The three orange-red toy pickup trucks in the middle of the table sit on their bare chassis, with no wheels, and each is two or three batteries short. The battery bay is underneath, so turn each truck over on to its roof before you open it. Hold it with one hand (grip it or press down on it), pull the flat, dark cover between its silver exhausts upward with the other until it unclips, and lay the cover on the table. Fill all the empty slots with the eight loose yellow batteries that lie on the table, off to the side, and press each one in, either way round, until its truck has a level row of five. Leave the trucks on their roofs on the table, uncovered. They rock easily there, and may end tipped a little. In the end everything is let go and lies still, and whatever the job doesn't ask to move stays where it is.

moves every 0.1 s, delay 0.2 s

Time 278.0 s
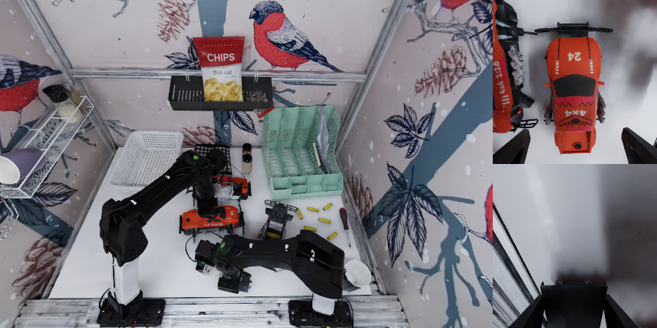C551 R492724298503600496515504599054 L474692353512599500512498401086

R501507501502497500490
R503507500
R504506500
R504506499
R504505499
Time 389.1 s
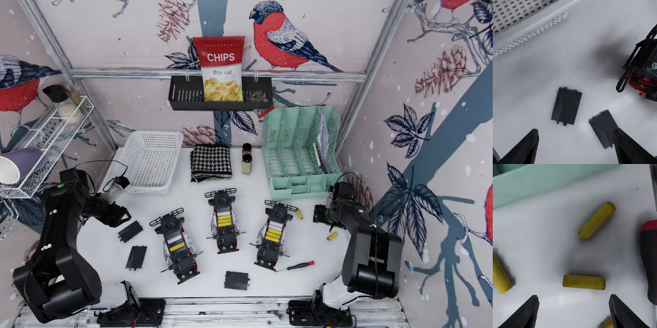C551 R583720357504594535598503480065 L395692347522592532586498449070

R508499499501505497500
R507499499500505498500
R505499498500504498500
R504499499
R502499499
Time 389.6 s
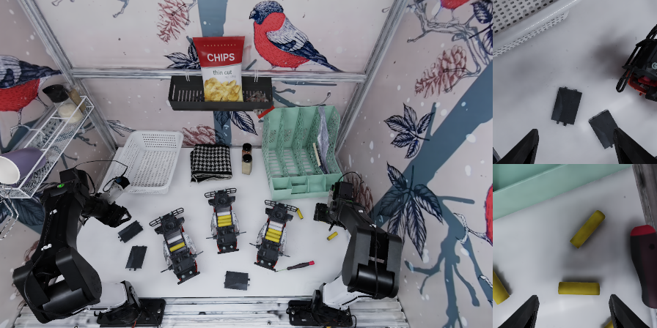C551 R585720359507593537597502476065 L395692347522592532586498449070

hold
hold
hold
hold
hold
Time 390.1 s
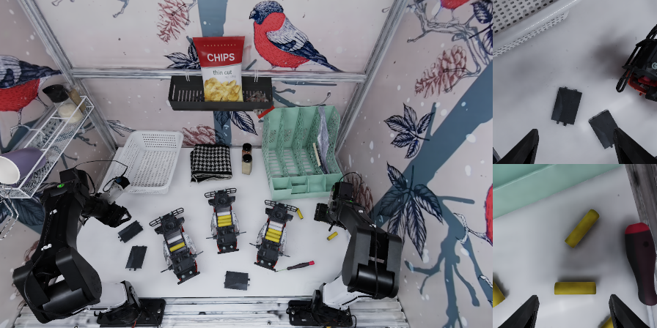C551 R585720358509593536597501474065 L395692347522592532586498449070

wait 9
R501505500
R501510500
R501516500
R502520501
R502519502
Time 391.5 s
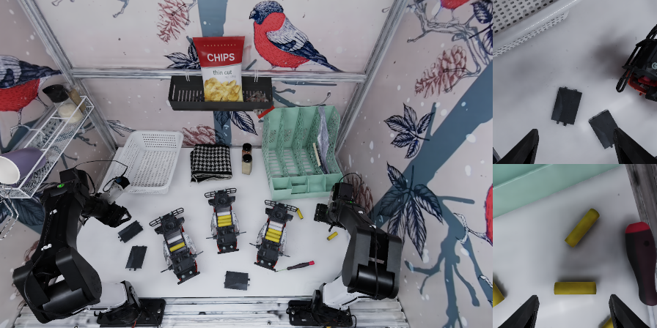C551 R585721358509592537597501474065 L395692347522592532586498449070

R502517502
R503512503
R502509502
R502508501
R502508499
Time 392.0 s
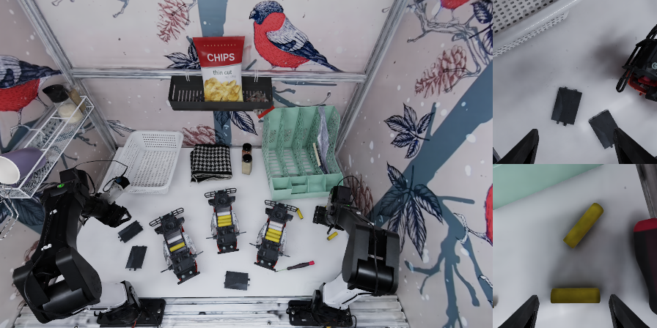C551 R585724359510592538597501474065 L395692347522592532586498449070

R502508499
R502508498
R501507498
R501504499
hold
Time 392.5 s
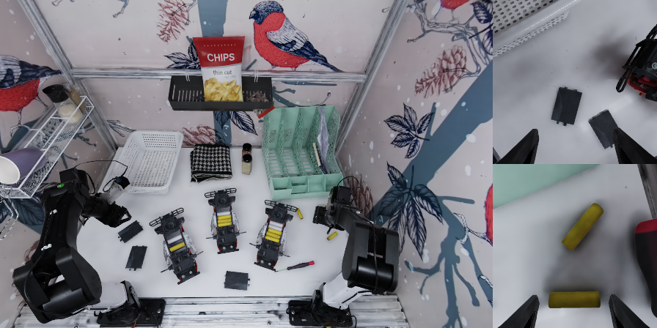C551 R586725359510592537596501474065 L395692347522592532586498449070

hold
hold
hold
R500500500500499500476
R500500500500499500476
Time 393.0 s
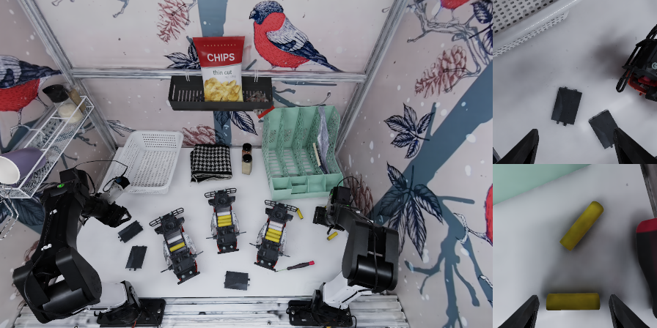C551 R586726358510593537596500474065 L395692347522592532586498449070

R500500500500499500487
R499500500500500500494
R498488500500499500494
R497477500500498501494
R487451500499495501504
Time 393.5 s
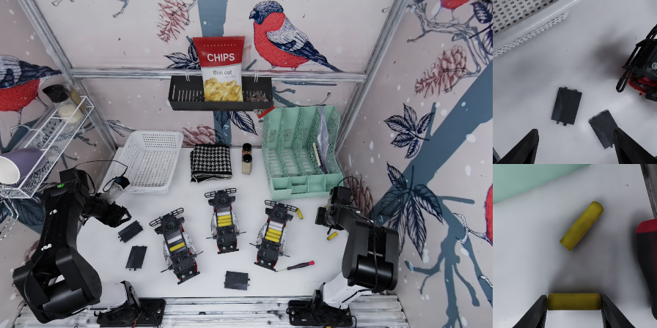C551 R586726358510593537597500474049 L395692347522592532586498449070

R478425501499493502500
R464410503501491501500
R451412497499490502500
R434436486494490503500
R425455480491493503500
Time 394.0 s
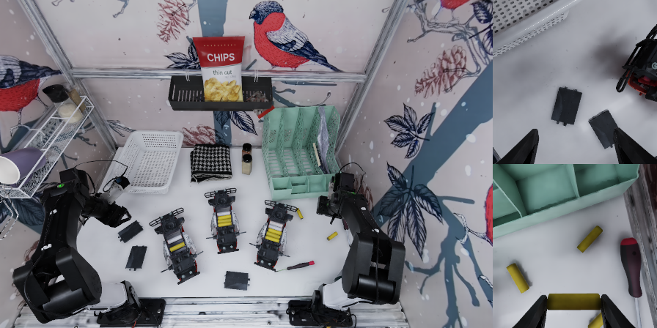C551 R580705362507592540598500482049 L395692347522592532586498449070

R418472479492495502500
R418479482494497501500
R420486487496499500500
R422490492497500499500
R422494494498500499500
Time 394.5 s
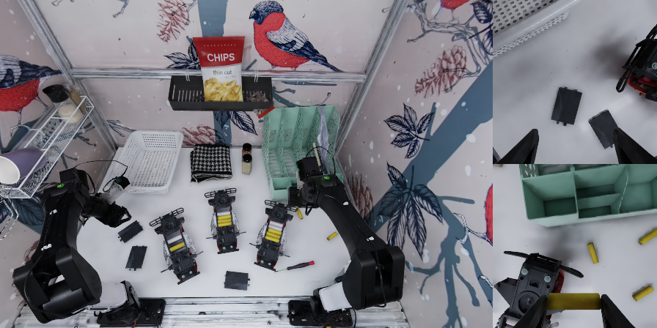C551 R546690359497594535600503501049 L395692347522592532586498449070

R422495496499500499500
R421495497500500499500
R421496497501499500500
R422498497502499500500
R424500497502499499500
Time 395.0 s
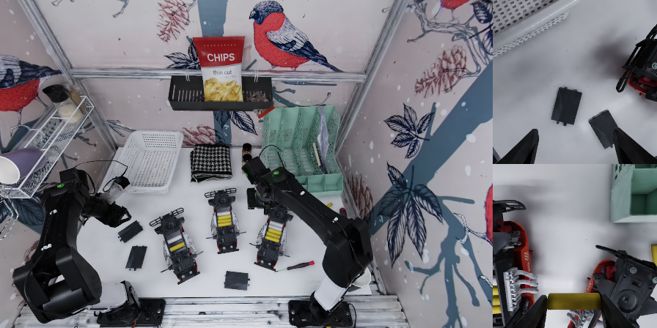C551 R507692357494595530599502514049 L395692347522592532586498449070

R438506498502499499500
R451512498502499499500
R476514497
R489510501502502499500
R495501503504502501500
